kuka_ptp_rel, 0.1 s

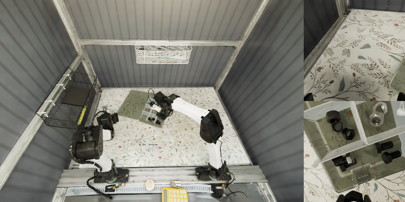R joints 40 120 104 -61 1 -10, 349 -11 107, 17 13 -98, 76 -65 5, 21. L joints 8 93 25 43 -13 0, 389 394 81, 85 33 -42, 33 -94 -9, 94. Camera -129 71 877, 63 -1 -77, -2 -100 0

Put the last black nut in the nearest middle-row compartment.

R: PTP_REL {A1 0.31, A2 2.67, A3 3.92, A4 -1.91, A5 -0.01, A6 -1.33}
R: GRIP(0.0)
